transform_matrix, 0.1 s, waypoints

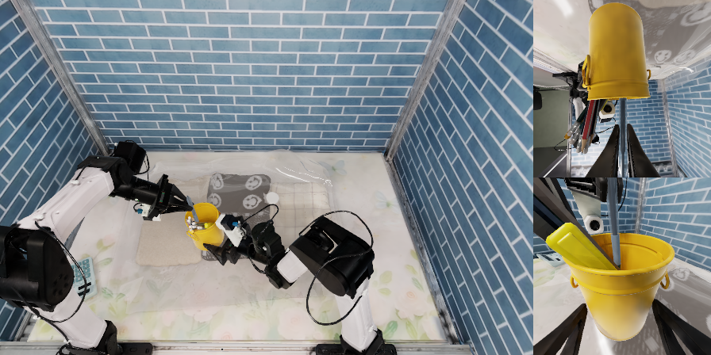R 303 65 113, 45 88 -16, 89 -45 2, 83. L 321 129 227, 3 -83 -56, 100 -1 6, 10. Camera -143 -75 885, 65 -1 -76, 0 -100 1
right matrix: 0.051 0.890 0.452 0.303 0.153 -0.455 0.877 0.065 0.987 0.025 -0.159 0.113; gripper: 0.083
left matrix: 0.055 0.998 0.029 0.321 0.556 -0.007 -0.831 0.129 -0.829 0.062 -0.555 0.227; gripper: 0.010

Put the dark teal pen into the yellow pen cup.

right matrix: 0.051 0.887 0.458 0.303 0.153 -0.460 0.875 0.065 0.987 0.025 -0.159 0.113; gripper: 0.044
left matrix: 0.111 0.992 0.062 0.325 0.559 -0.011 -0.829 0.129 -0.822 0.127 -0.556 0.202; gripper: 0.000
